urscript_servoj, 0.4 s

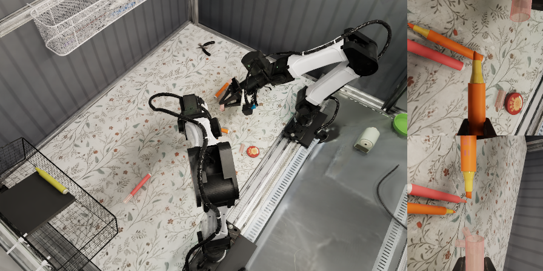R joints 19 64 24 2 -27 -97, 261 -126 120, 49 67 -55, 50 29 81, 14. L joints -42 95 62 -33 29 -3, 218 -5 105, -7 -59 -80, -69 -55 47, 14. Camera -95 497 998, 32 -44 -84, -81 -59 0
servoj([0.3353, 1.1245, 0.4217, 0.0416, -0.4756, -1.6937]) # right
rq_move(218) # right
servoj([-0.7403, 1.6657, 1.0792, -0.5721, 0.5074, -0.0608]) # left
rq_move(218) # left

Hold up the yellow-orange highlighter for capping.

rq_move(255) # right
servoj([-0.7473, 1.6877, 1.1333, -0.5976, 0.5892, 0.0194]) # left
rq_move(255) # left
